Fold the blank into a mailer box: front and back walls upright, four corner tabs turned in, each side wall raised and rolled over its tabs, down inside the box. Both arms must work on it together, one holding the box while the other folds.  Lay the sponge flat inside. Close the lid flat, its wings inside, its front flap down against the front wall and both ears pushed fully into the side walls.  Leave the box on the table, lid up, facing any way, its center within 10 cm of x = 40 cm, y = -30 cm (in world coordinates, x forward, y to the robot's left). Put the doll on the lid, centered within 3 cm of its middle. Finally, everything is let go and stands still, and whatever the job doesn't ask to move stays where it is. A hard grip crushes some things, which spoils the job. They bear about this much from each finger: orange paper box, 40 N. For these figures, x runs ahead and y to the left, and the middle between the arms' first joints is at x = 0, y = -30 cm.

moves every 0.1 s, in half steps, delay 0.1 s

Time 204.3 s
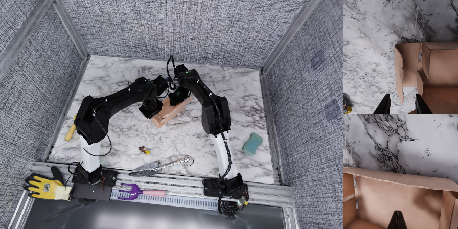C562 R496724384460592492567535566000 L473713361504600500573497568031

R506532502496504500500 L495486496
R506530500494504500500 L496486499
R510530497492506499500 L498486499
R514542491489506496500 L499486502
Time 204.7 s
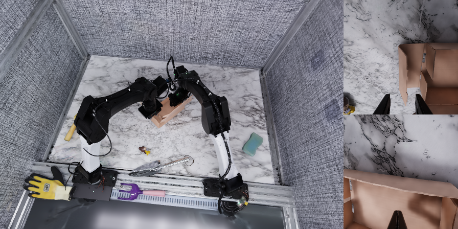C562 R496725384460591493566534567000 L472713361503600499574498568031

R520550487488506493500 L501486503
R520548488488506493500 L501486503
R525556486487506490500 L503490503
R527554487487506489500 L504494501
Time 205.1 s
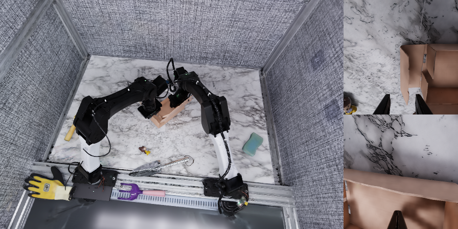C562 R496728384461592491567535566000 L471712361502600500574498568031

R529554488488506487500 L504498501
R529552488488506487500 L504498501
R529556486486506486500 L504498501
R532562485487506484500 L503498503
R534566483485506483500 L503498503
R535572482486506482500 L503498503
R536576480484506481500
R536576480484506481500
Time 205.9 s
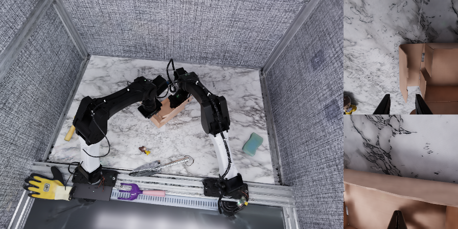C562 R496728383461592491567535565000 L472712361502600501574497567031

R536574480484506481500
R536574480484506481500
R536574480484506481500
R536574480484506481500
R536574480484506481500
R536574480484506481500
R536574480484506481500
R537578478484504481500 L501518498497500501500
R539582477483504478500 L501534496497500503500
R541586473482504476500 L502550494496500505500
R541590471482504476500 L500564494493500506500
R542592469481502473500 L499578491492500510500
R547596469481502471500 L497582490490500509500
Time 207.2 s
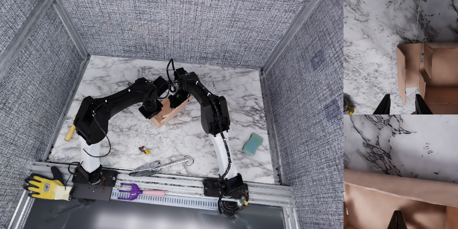C562 R496728383461592491567535565000 L473714361502600501574498567031

R547596469481502471500 L498566493493500508500
R548596470481502471500 L496546494496500505500
R548596470481502471500 L494534493497498503495
R548596470481502471500 L487530489496498505495
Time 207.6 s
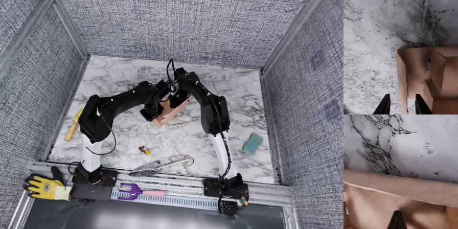C562 R496728383461592491567535565000 L473720360501600499575500567031

R548596470481502471500 L487528489496498505495
R548596470481502471500 L490524492497498503495
R548596470481502471500 L492520493499498504495
R548596470481502471500 L493518495499498504495
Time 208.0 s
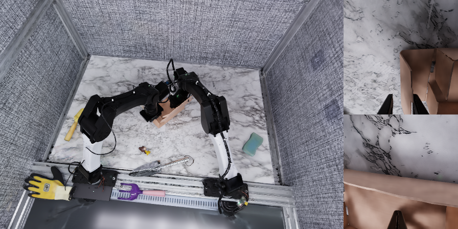C562 R496728383461592491567535565000 L472721360500600498575501567025

R548596470481502471500 L491518494499498504495
R548596470481502471500 L491518494499498504495
R548596470481502471500 L493516495499498504495
R548596470481502471500 L497510497499498502495
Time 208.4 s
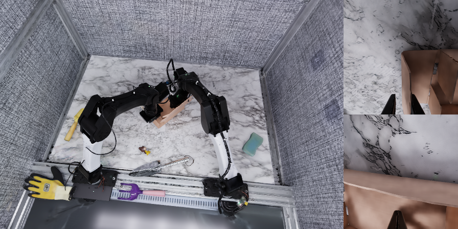C562 R496728383461592491567535565000 L472722359500600498575502567018

R548596470481502471500 L498506499499500502495
R548596470481502471500 L499506497499500502495
R548596470481504471500 L499504497497500501495
R548596470481502471500 L499504497497500501495
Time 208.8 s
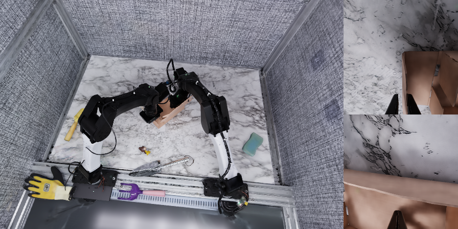C562 R496728383461592491567535565000 L472723359499600498574502567011

R548596470481502471500 L499504497497500501495
R548596470481502471500 L499504497497500501495
R548596470481502471500 L499504497
R548596470481502471500 L499504497
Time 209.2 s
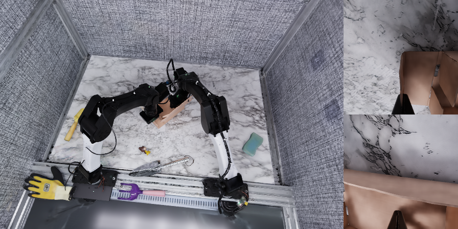C562 R496728383461592491567535565000 L472723359499600498574502568001

R548596470481502471500 L499504497
R548596470481502471500 L499504497
R548596470481502471500 L499504497497502501507
R548596470481502471500
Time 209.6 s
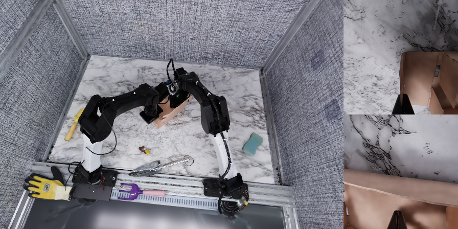C562 R496728383461592491567535565000 L472723359499600498574502568001

R548596470481502471500 L499494497
R548596470481502471500 L499484497
R548596470481502471500 L502476501
R548596470481502471500 L503466503
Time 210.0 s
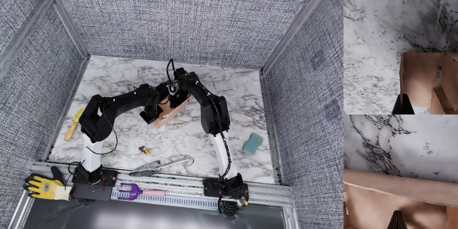C562 R496728383461592491567535565000 L472724359498600497573503568001

R548596470481502471500 L508460507
R548596470481502471500 L513458511
R548596470481502471500 L518460515
R548596470481502471500 L521462519
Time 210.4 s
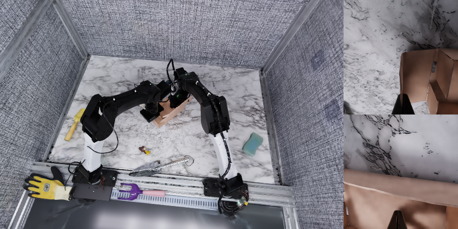C562 R496728383461592491567535565000 L472720360496600496573506568001

R548596470481502471500 L525466523504502495500
R548596470481502471500 L530468527507502494500
R548596470481502471500 L527474524507502492500
R548596470481502471500 L528478526508500490500
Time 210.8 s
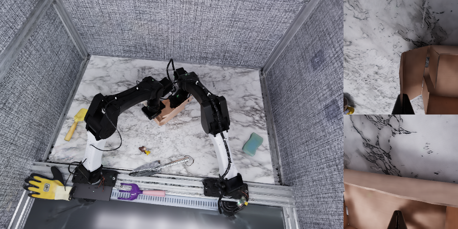C562 R496728383461592491567535565000 L474717361495600494573508567001

R548596470481502471500 L530482527510500491500
R548596470481502471500 L533482530510500491500
R548596470481502471500 L531486530511500489500
R548596470481502471500 L533488530511500489500
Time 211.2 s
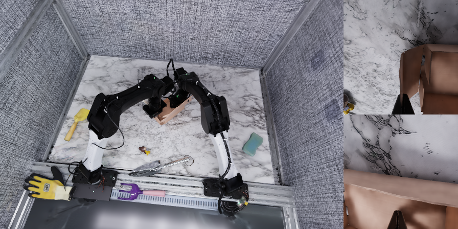C562 R496728383461592491567535565000 L475715362493599492573510567001

R548596470481502471500 L537490532511500487500
R548596470481502471500 L538490534513500488500
R548596470481502471500 L537492532513500488500
R548596470481502471500 L533492530513500488500
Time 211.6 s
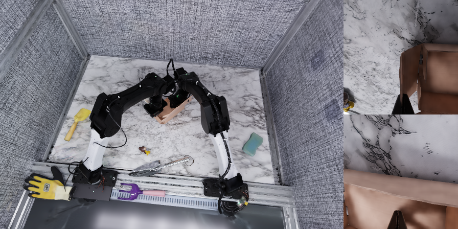C562 R496728383461592491567535565000 L476715363493599491573511567001

R548596470481502471500 L532494528514502486500
R548596470481502471500 L532496528514502486500
R548596470481502471500 L532496528514502486500
R548596470481502471500 L530496527513502488500
R548596470481502471500 L528496526513502488500
R548596470481502471500 L528496526513500488500
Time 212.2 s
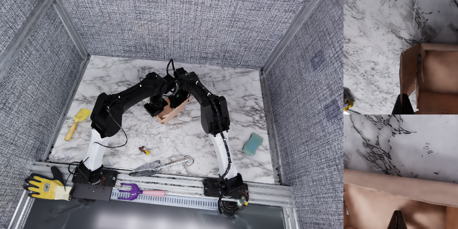C562 R496728383461592491567535565000 L476714363493599492573511567001

R548596470481502471500 L527498524511500489500
R548596470481502471500 L525498523511502489500
R548596470481502471500 L525500523511502489500
R548596470481502471500 L521502519510500491500
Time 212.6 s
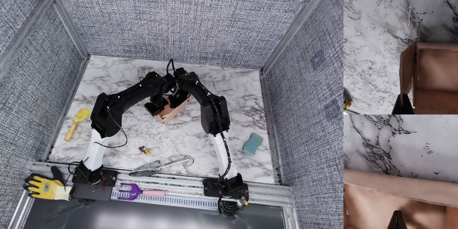C562 R496728383461592491567535565000 L477714364494600493573509567001

R548596470481502471500 L519504516507500492500
R548596470481502471500 L519504516507500492500
R548596470481504471500 L515494512511502487500
R548596470481502471500 L508484507515502484500
R548596470481502471500 L511486511514502486500
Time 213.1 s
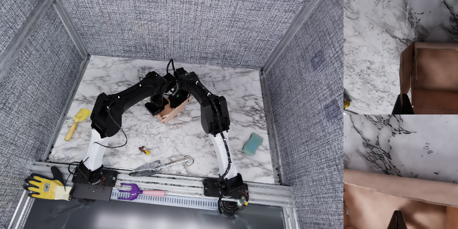C562 R496728383461592491567535565000 L477714365495600494573507567001

R548596470481502471500 L518486515511502487500
R548596470481502471500 L518486515507502492500
R548596470481502471500 L516488515507502494500
R548596470481502471500 L513490511503502499500
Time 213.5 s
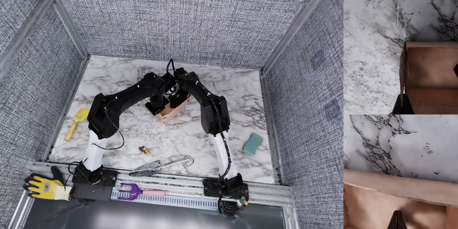C562 R496728383461592491567535565000 L479713366500600499574500568001

R548596470481504471500 L505492504
R548596470481502471500 L503492503499500502500
R548596470481502471500 L502492501
R548596470481502471500 L503492503
